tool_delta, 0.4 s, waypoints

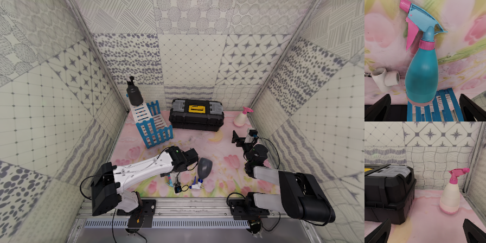R 386 622 423, 0 2 100, 100 0 0, 94. L -57 678 217, -20 95 24, -95 -13 -27, 92. Camera 801, 0 77 64, 100 0 0

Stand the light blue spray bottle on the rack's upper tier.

R500500500500500500501 L501499526501500500501
